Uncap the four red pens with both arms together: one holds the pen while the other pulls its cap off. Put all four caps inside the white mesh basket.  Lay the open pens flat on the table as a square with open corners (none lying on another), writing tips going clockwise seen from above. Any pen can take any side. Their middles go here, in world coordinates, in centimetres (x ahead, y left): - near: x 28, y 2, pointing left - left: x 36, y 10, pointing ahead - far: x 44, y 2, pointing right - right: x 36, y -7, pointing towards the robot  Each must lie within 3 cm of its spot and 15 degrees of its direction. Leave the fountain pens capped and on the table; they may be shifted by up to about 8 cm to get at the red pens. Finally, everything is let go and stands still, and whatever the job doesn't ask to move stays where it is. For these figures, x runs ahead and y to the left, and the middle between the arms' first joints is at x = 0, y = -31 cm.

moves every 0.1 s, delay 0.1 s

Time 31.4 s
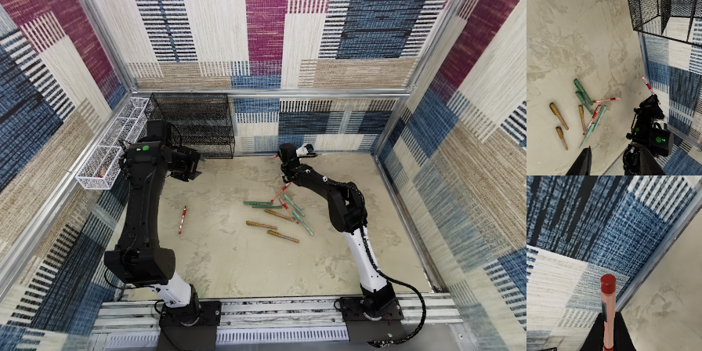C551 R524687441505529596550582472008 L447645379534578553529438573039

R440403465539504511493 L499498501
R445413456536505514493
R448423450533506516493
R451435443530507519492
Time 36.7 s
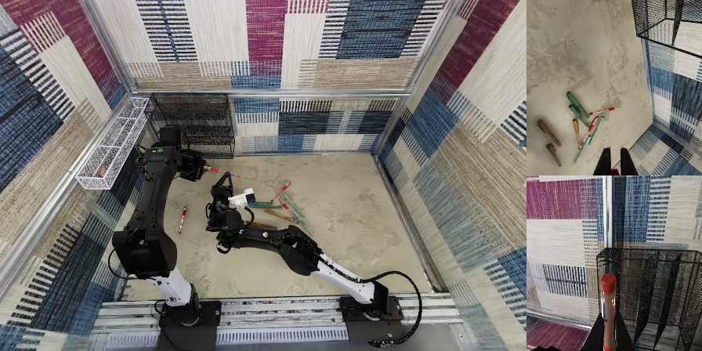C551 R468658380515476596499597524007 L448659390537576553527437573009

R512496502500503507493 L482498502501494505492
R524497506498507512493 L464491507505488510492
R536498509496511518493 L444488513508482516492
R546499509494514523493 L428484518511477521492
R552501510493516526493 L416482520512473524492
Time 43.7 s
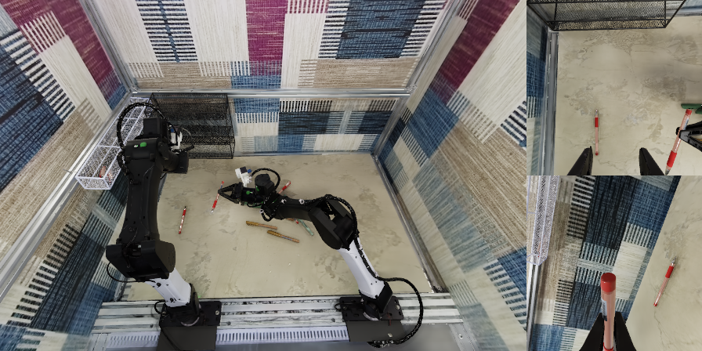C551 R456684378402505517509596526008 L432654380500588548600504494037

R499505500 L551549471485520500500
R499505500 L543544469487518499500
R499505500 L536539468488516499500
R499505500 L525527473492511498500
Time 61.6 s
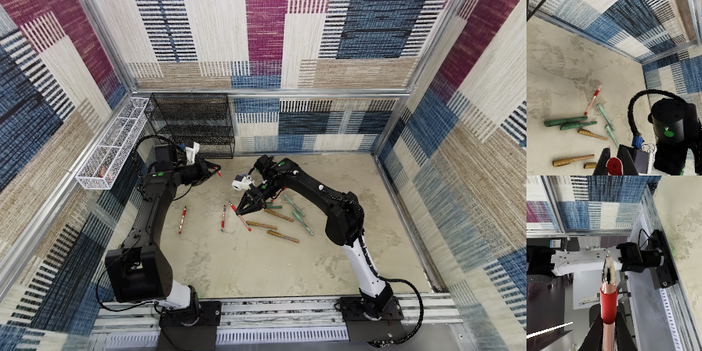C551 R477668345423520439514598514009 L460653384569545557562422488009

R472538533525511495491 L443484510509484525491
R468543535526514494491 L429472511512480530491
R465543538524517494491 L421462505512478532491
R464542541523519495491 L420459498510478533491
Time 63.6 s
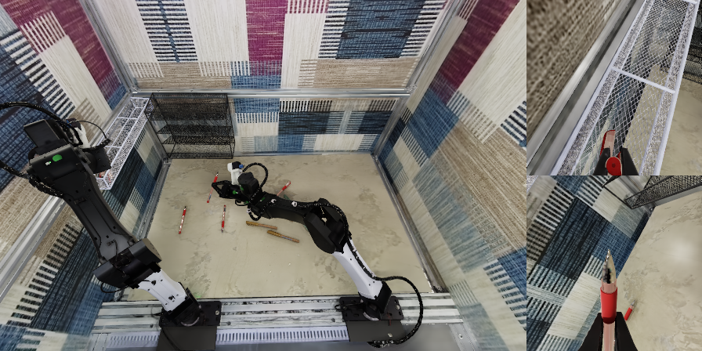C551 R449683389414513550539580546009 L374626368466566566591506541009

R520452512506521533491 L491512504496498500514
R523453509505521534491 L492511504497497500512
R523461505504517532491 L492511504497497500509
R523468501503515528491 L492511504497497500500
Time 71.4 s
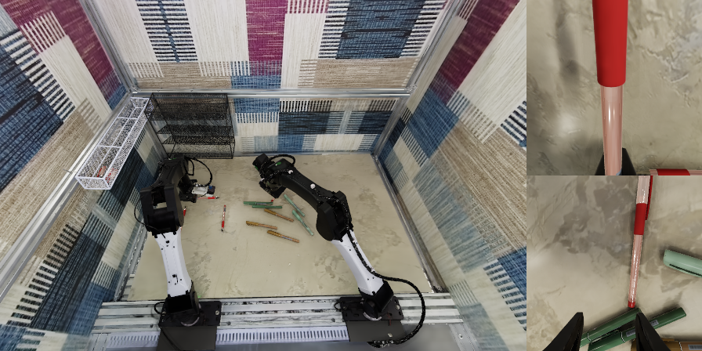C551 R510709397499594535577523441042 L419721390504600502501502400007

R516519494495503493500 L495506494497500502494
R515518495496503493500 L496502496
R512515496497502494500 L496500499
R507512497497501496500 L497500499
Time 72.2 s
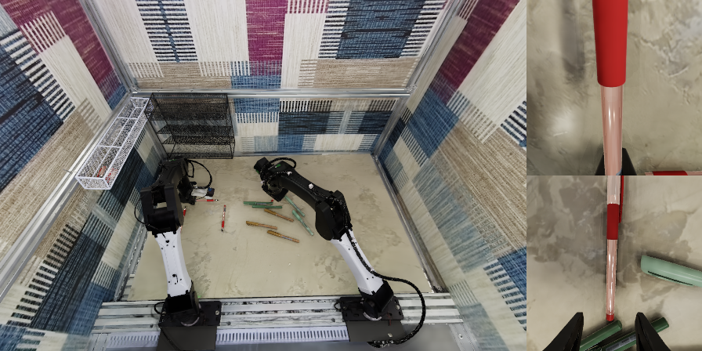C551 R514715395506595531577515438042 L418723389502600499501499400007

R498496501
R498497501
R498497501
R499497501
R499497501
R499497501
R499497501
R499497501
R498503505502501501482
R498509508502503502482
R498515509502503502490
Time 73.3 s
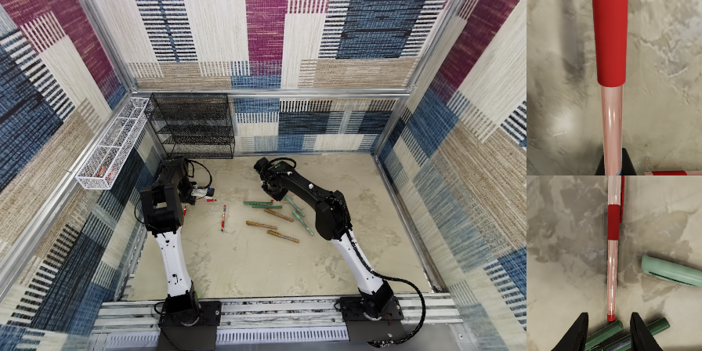C551 R514715395506595532576517437025 L418723389502600499501499400007

R499522507
R501528502499501499500
R503532498497500497500
R502526497497500497500
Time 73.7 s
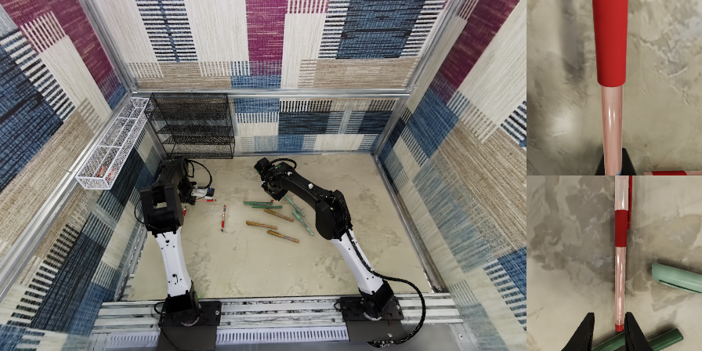C551 R514718397505594533575518436024 L418723389502600499501499400007

R501519498498500498500
R501514499
R501512499
R501512498
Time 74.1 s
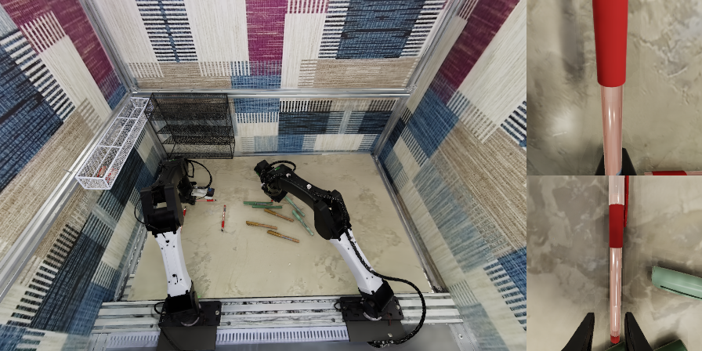C551 R513720397505594533575518436024 L418723389502600499501499400007

R502512498
R502511498
R501509498
R501505499
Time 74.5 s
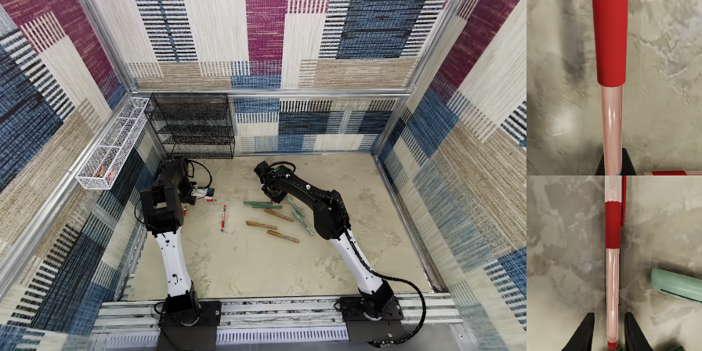C551 R514723397506595531575516436024 L418723389502600499501499400007

hold
hold
R501504499499500499475 L500496501501500500514
R501508498498500499475 L500493502502500500510
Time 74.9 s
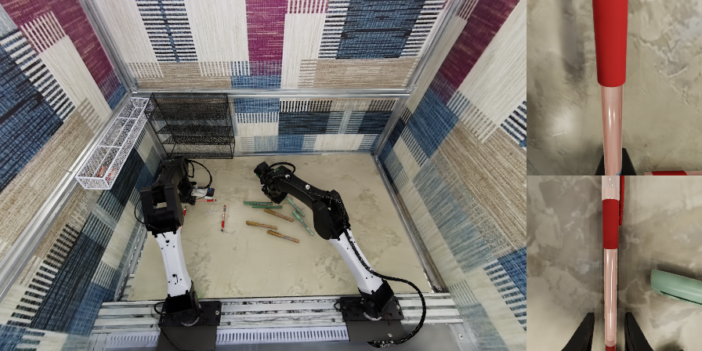C551 R514723397507595531575516436008 L418723389502600499501499400008

R501508498498500499491 L500488503503500500531
R501507498498500499493 L500484504504500501522
R504489494498500498493 L500475506507500501512
R507471490497500498493 L499467508509500502500
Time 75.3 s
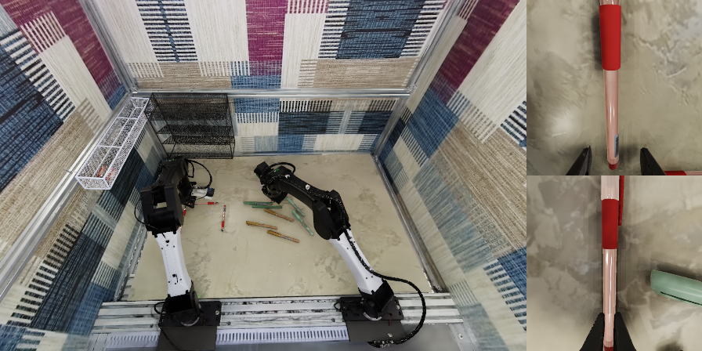C551 R514723397507595531575516436007 L418723389502600499501499400039

R511457490498499496493 L511457500504493495500
R512444493501498495493 L523449494498486487500
R496430494510491494493 L537444499499479479500
R481419493517484493493 L547443507503473475500
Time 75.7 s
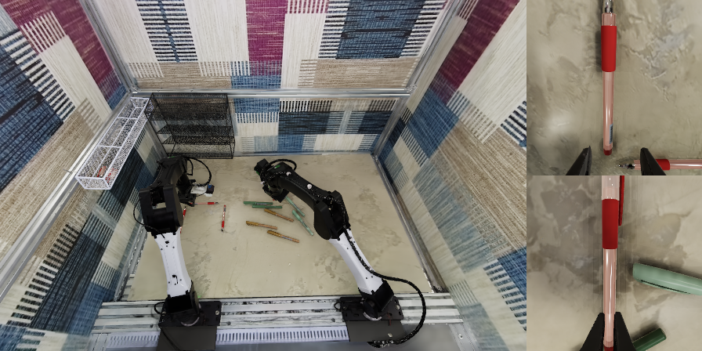C551 R517715395512595530576511436007 L421714388510599499509498400039

R465416478520476491493 L555450505501470471500
R450413463522470490493 L559449505501469469500
R449417451521468488493 L562443506500470468500
R455426448521469486493 L563438505500470467500
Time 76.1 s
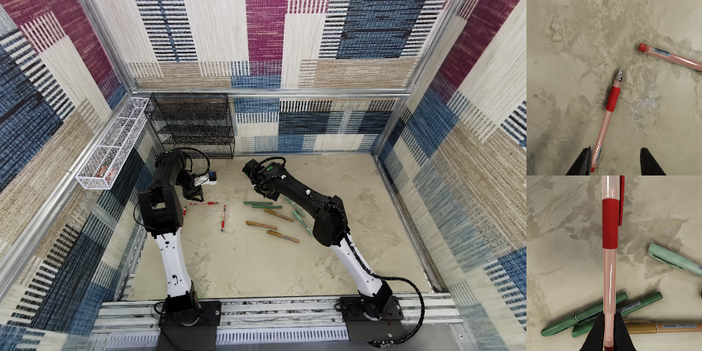C551 R503698385511587548591510461007 L435706388535594501536488407039

R464437448520472486493 L562436500496472465500
R469444448519474486493 L559437497493473464500
R475449451517478490493 L557436497490475464500
R478451455515480494493 L555435494488477463500
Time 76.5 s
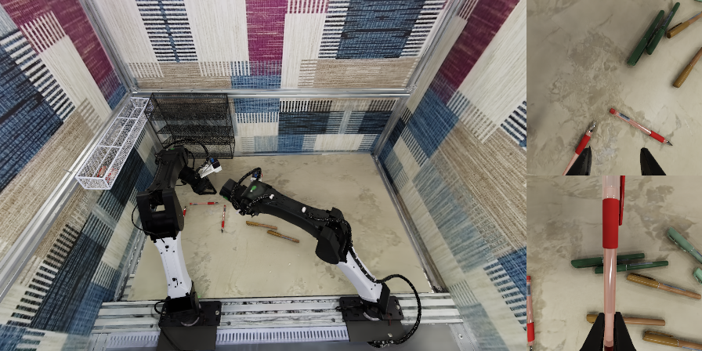C551 R490688367507578562600498491007 L451693388560579507553467422039

R487456466512486498493 L553431492486479463500
R492460476509490501493 L550428490484481462500
R497465489507495503493 L545427488484484464500
R500470496506497503493 L541428486484487465500
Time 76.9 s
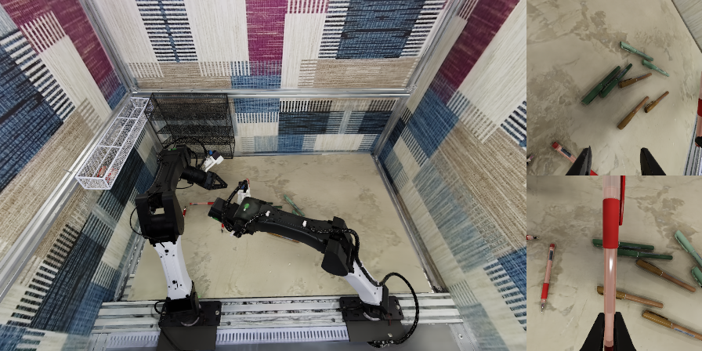C551 R485683357503574567600493504007 L463679385581559508552436443039

R502472498505499503493 L534436487488491471500
R501473498504499504493 L529442488491494475500
R501473497504499504493 L521453491496497482500
R501474497504498504493 L516462492500499487500
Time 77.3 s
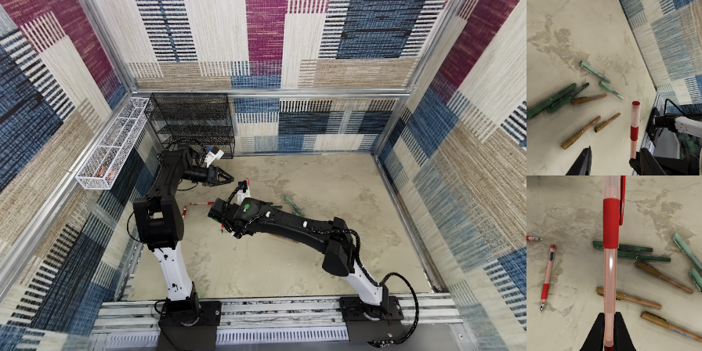C551 R486683357503573568600492504007 L471668381591541508541418460039

R501475497504499504493 L511469494503500491500
R500481498503499503493 L509473495505501493500
R499492499 L508475496506501495500
R498502500 L507476496507501495500
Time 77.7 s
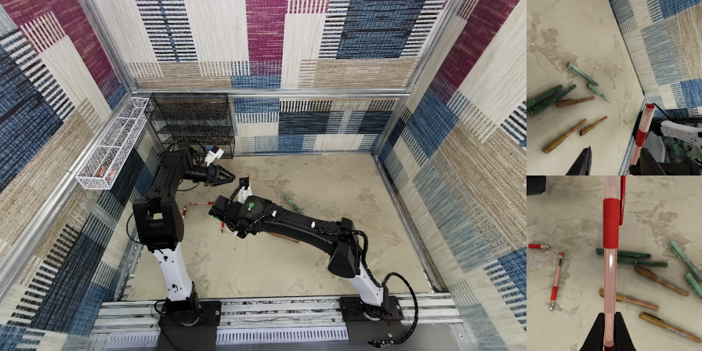C551 R486675356500570571600496504008 L472666381592538508538416462039

R498504501 L507476496507501496500
R498504501 L507476496507501496500
R498504501 L506479497507501496500
R498504501 L504486498505501497500
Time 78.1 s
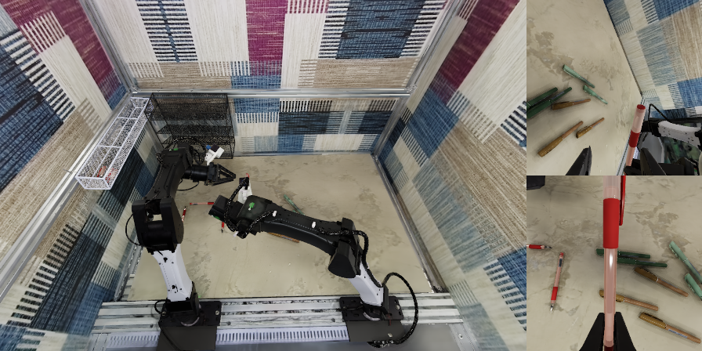C551 R486675356500570571600496505008 L473662380593535509536416459039

R498504501 L502495500
R498504500 L500502501
R499504500 L500504501
R499505500 L500504501
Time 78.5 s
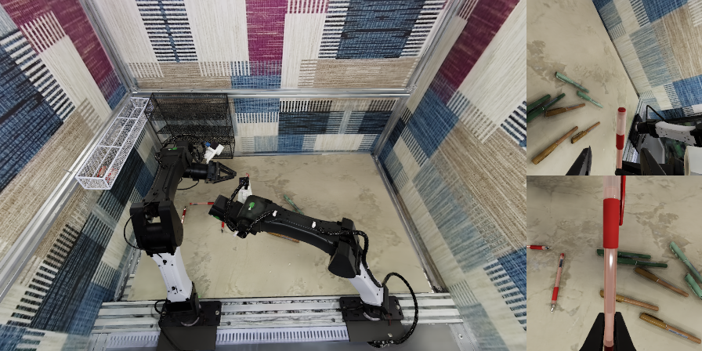C551 R486675356499570571600496505008 L474659380594533509534417456039

R499505500 L500504501
R499505500 L500503501
R499504500 L500503501
L500503501
L500503501
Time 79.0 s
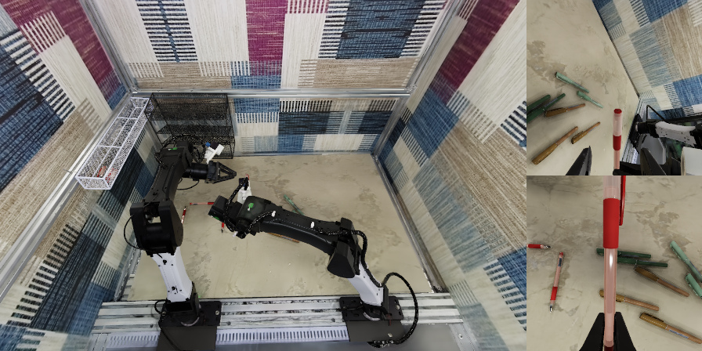C551 R486676357500570571600496505008 L474659380594533509534417456039

L499503501
L499503501
L510505508501498501495
L521506516503495502495
L532508508502497502500
L537500500504499502500
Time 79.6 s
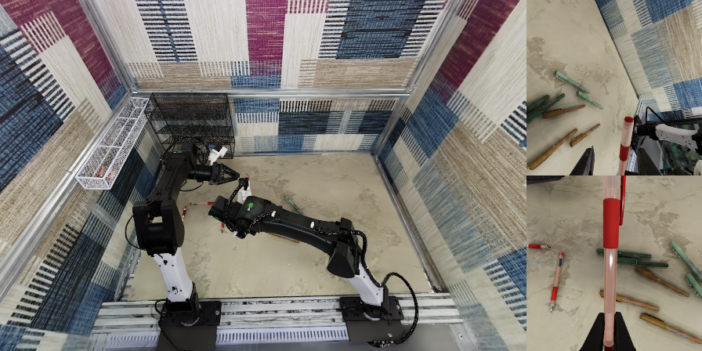C551 R486676357500570571600496505008 L480666380594533507533414461035

L528493497506500503500
L520493497505499503500
L508495501505498503500
L500496503504497503500
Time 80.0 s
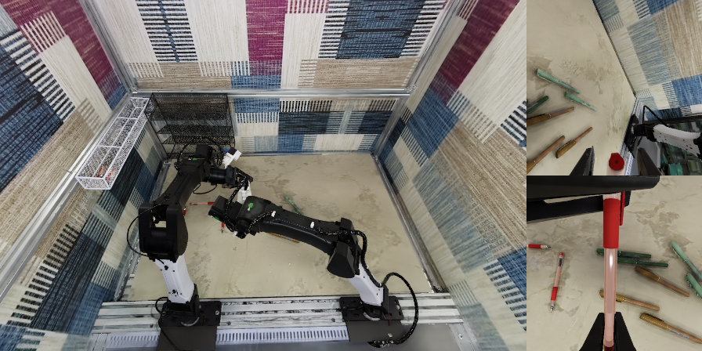C551 R486676357500570571600496504008 L489666377594533504532414460035

L497493504505497503465
L496492504506497503465
L496493503506497503487
L497492502505497503492
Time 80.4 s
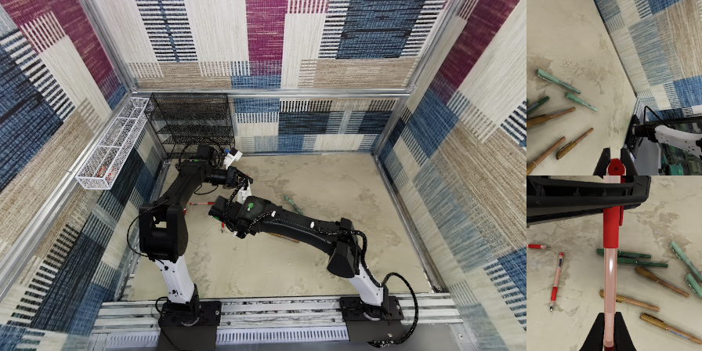C551 R486676357500570571600495505008 L489667378594533505532415459009

L497492502504498502492
L498492502503498501492
R502501499 L498493501
R502501499 L499494501
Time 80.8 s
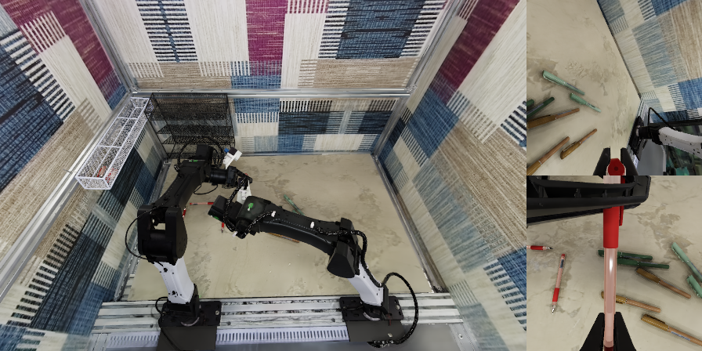C551 R485676357499569572600496505008 L489666378593536508536416458009

R501516484491497496493 L496489510507499498492
R501530469484493492493 L492483519512499497492
R502544452477490488493 L490474526520498497492
R503557436470487484493 L487464534527497497492
R505564425466486482493 L485458538532497497492
R508571414461484479493 L483452542537497497492
R508571415461484479493 L483452542536497497492
R508570416461485479493 L483452542536497497492
R508570416461485479493 L483452542536497497492
R508570416461485479493 L483452542536497497492
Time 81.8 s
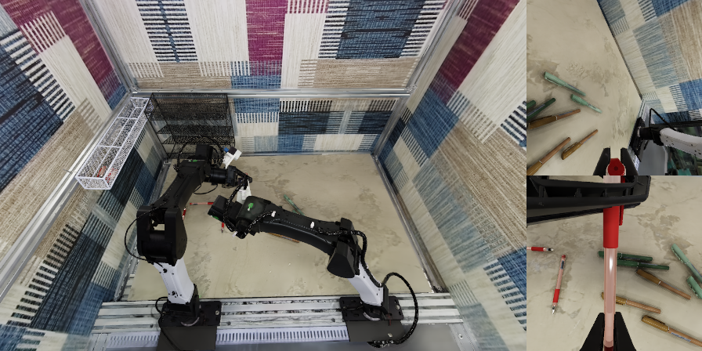C551 R485675357499569572600496505007 L489666378593536508536417458009

R508570416462485479493 L483452542536497497492
R508570416462485479493 L483452542536497497492
R508570416462485479493 L483452542536497497492
R508570416462485479493 L483452542536497497492
R508570416462485479493 L483452542536497497492
R508570416462485479493 L483452542536497497492
R508570416462485479493 L483452542536497497492
R508570416462485479493 L483452542536497497492
R508570416462485479493 L483452542536497497492
R500500500500500500493 L500500500500500500492
hold
R499502497 L499499501
R499504495 L499499502
R497520477490494495493 L496490511509499499492
R495535460483490491493 L493480520517498499492
R497550440474487487493 L490469529526497499492
R497564420466483483493 L487457538535496498492
R500572408461481480493 L484449543540496498492
R502579395456479478493 L482441547546495498492
R503579395456480478493 L483441547545495498492
R503578396456480478493 L483442547545495498492
R503578396456480478492 L483442546545495498492
R503578396456480478492 L483442546545495498492
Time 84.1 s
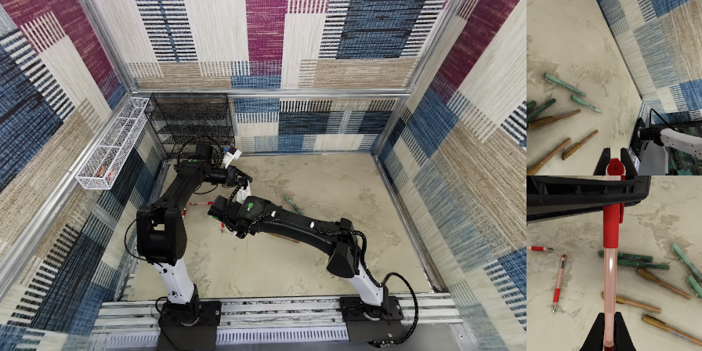C551 R485675357499569572600496505008 L489666379593536509536417458009

R503578396456480478492 L483442546545495498492
R503578396456480477492 L483442546545495498492
R503578396456480477492 L483443545545496498492
R503579396456480477492 L483443545544496498492
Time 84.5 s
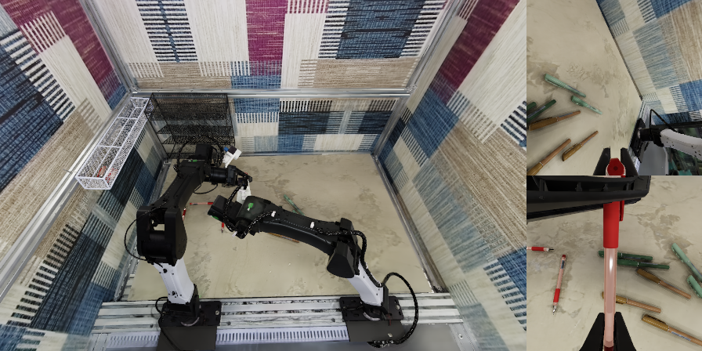C551 R485675357499570572600496505008 L489665379593536509536417457009

R503579396456479478492 L483444545544496498492
R503579397456479478492 L483443545544496498492
R503579397456479478492 L483443545544496498492
R504578397456479478492 L483443545544496498492
R504578397456479478492 L483443545544496498492
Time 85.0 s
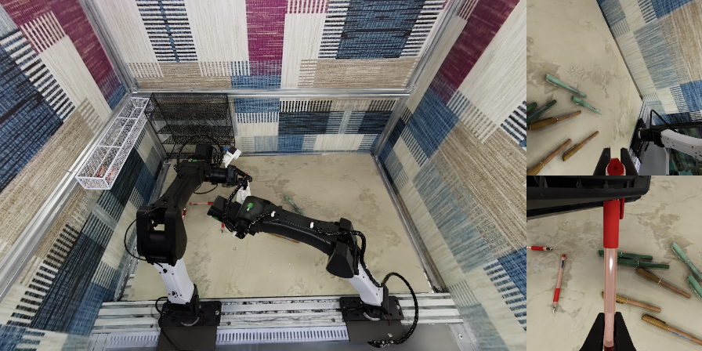C551 R485684346499581559599491514008 L487661385593534516537424447009

R504549435473488485493 L491458525529498499492
R506511488489499497493 L502488507512502500492
R505488520499505504493 L505511501
R500483521504504506493 L505518500495502500492
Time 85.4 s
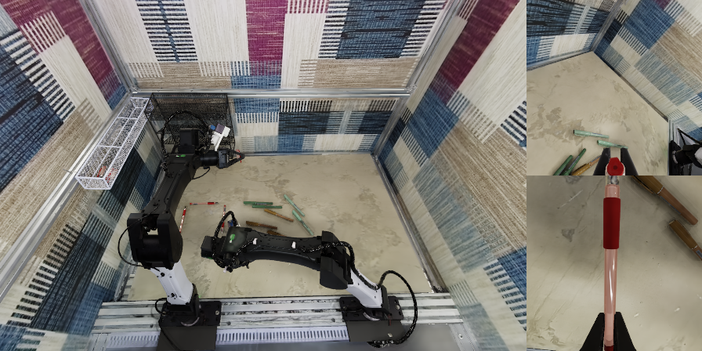C551 R486700326509593534593480530008 L483646391593525529538443427009

R494482511506501506493 L504518500494501500492
R491482503506499506493 L503518500493501500492
R490484500506498505493 L501515500494500500492
R493488501505499504493 L500512499495500500492
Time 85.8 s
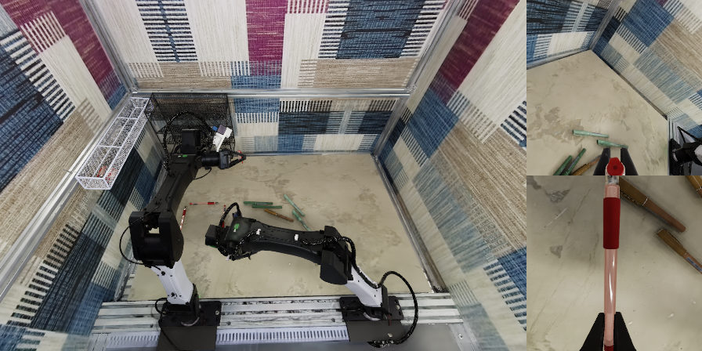C551 R486697329507593536595482528008 L484649391593525527537441428009

R496494502503500502493 L500507498496500500492
R499500503 L500503498
R500502503
R501502502
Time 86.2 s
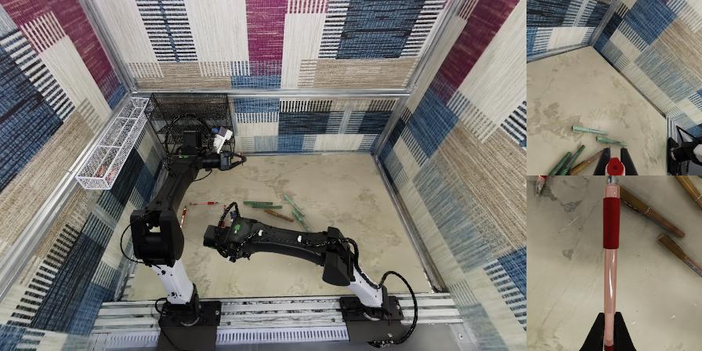C551 R485695329505592539595484528008 L484651391593526526537439430009

R501503501
R501503501
R501503501
R501503501
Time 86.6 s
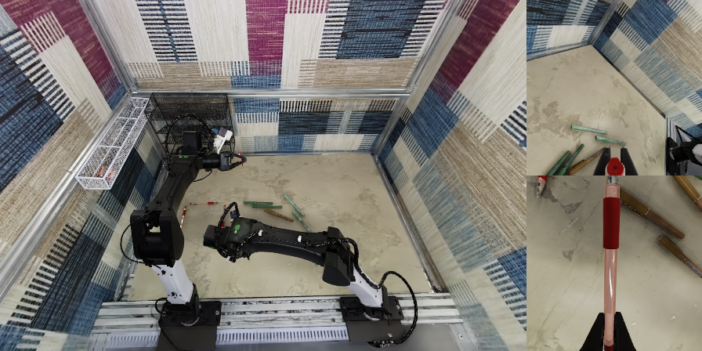C551 R485695329504592539595484528008 L484651391593527526537439430009

R501503500
R501503499
R500503499
R488507494492496505492 L484501509500491506492
R475512489484492511492 L468503517500482513492
R468513491478489516493 L444492523503473518492
R468512497476488518492 L423476526508467521492
R469509503477488519492 L410459521512464523492
